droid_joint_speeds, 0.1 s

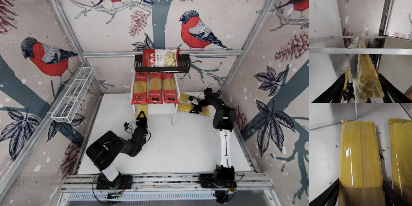R joints -5 152 131 -58 -37 -74, 544 -258 14, 19 59 -79, 95 -31 -1, 80. L joints -39 96 24 72 -38 -90, 366 145 177, 100 0 -1, 1 0 100, 71. Camera -118 58 900, 64 0 -77, -1 -100 -1

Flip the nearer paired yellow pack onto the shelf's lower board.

[0.00, 0.04, 0.11, -0.05, -0.01, -0.01, 0.58, 0.00, 0.00, 0.00, 0.00, -0.01, 0.00, 0.23]
